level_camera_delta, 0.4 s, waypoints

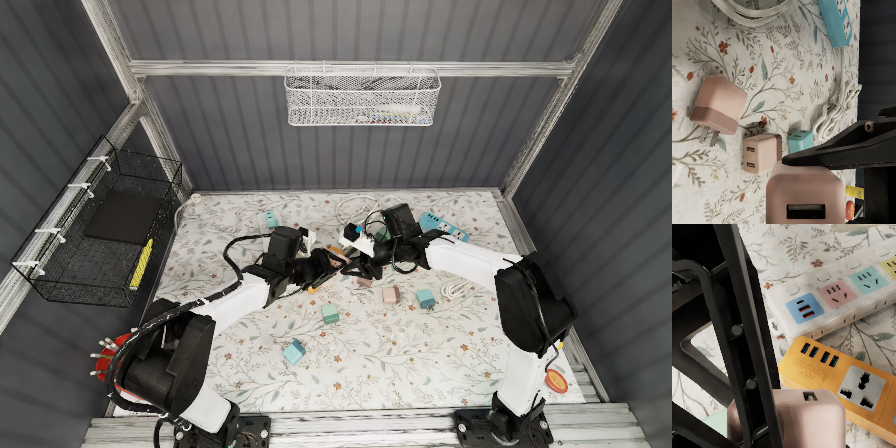R 28 730 465, -84 54 4, 11 10 99, 40. L 3 725 455, 76 51 39, 55 -84 3, 46. Camera 874, 0 77 64, 100 0 0

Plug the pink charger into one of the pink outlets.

R499500500500500500460 L503496509502498500501
